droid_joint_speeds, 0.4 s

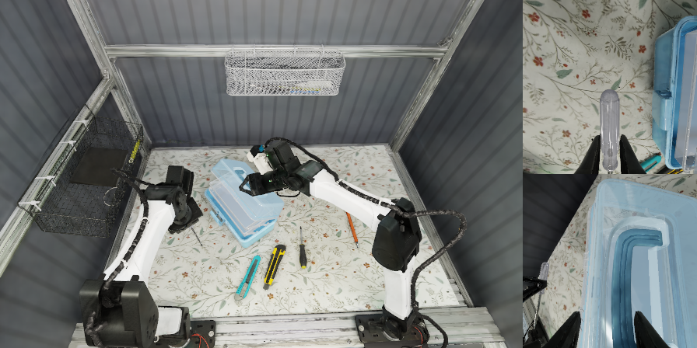R joints 41 116 104 -31 -19 23, 382 104 201, 30 70 -65, 54 -69 -49, 45. L joints -4 78 66 -62 -3 -38, 286 295 151, 28 4 -96, 54 -83 12, 15. Camera -120 84 879, 63 -3 -77, -4 -100 1

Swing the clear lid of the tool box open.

[-0.38, 0.00, -0.23, 0.40, -0.74, 0.36, 0.61, 0.00, 0.00, 0.00, 0.00, 0.00, 0.00, 1.00]
